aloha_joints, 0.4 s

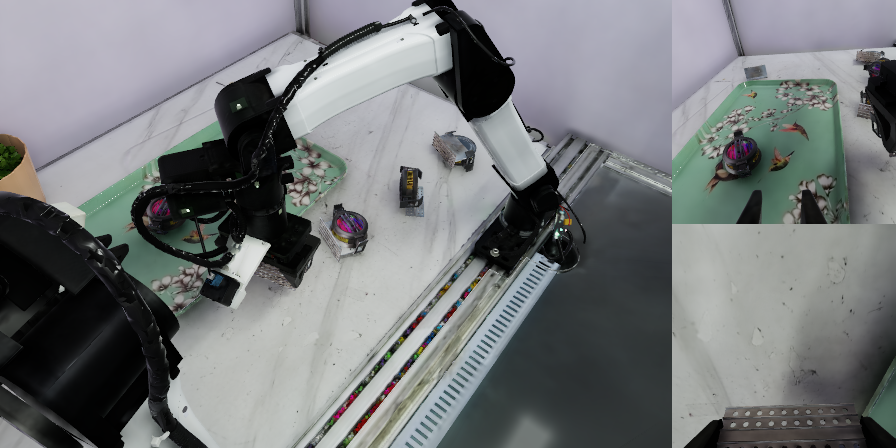R joints 59 126 110 -75 -2 -44, 206 69 87, -3 1 -100, 97 24 -2, 75. L joints 13 101 59 -39 80 89, 338 208 157, 23 -96 -16, -97 -21 -14, 18. Camera -127 331 648, 43 -51 -75, -76 -65 1
[0.221, 1.769, 1.034, -0.682, 1.394, 1.554, 0.19, 1.022, 2.196, 1.928, -1.302, -0.032, -0.775, 0.81]

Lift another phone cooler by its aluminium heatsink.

[0.221, 1.769, 1.034, -0.682, 1.394, 1.554, 0.19, 0.903, 2.333, 2.210, -1.507, -0.186, -0.535, 0.37]
